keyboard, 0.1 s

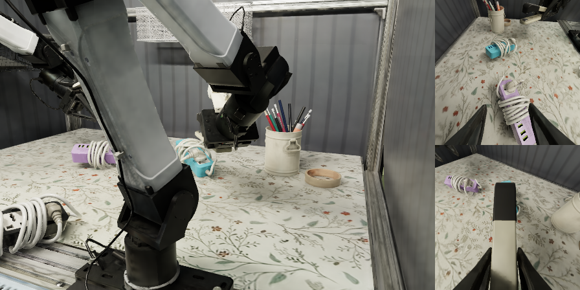R -1 170 643, -28 57 77, 94 2 33, 34. L -325 157 884, 79 58 -21, -24 -3 -97, 63. Camera 298, 0 26 96, 100 0 0

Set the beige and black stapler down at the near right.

R> d9 f3 s8 e2 x34
